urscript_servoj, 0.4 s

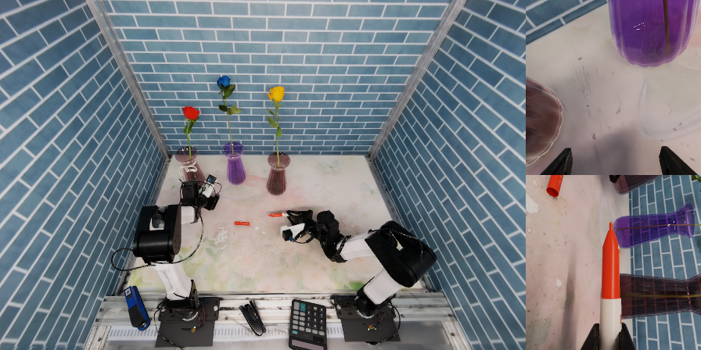R joints 32 94 22 55 -12 -78, 321 -63 96, 68 67 -28, 38 1 93, 14. L joints 4 105 46 23 16 27, 461 289 53, 79 -22 -57, -42 -88 -23, 67. Camera -125 65 888, 64 -2 -77, -1 -100 1
servoj([0.5628, 1.6411, 0.3905, 0.9605, -0.2048, -1.3691]) # right
rq_move(216) # right
servoj([0.0634, 1.8331, 0.8089, 0.3939, 0.2747, 0.4766]) # left
rq_move(71) # left

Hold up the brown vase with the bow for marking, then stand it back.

rq_move(255) # right
servoj([0.1847, 1.8250, 0.6304, 1.1244, 0.1874, 0.0462]) # left
rq_move(2) # left
